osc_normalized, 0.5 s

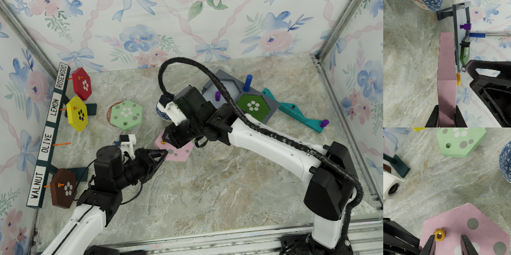R 337 105 176, 22 62 -75, 62 -68 -39, 28. L 288 127 154, 55 -73 -41, 20 -36 91, 15. Camera 3 52 853, 47 -2 -88, -9 -100 -2

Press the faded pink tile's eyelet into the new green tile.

[-0.043, 0.043, -0.065, 0.024, 0.010, -0.002, 0.41, -0.002, -0.003, -0.001, 0.001, -0.002, -0.003, 1.00]
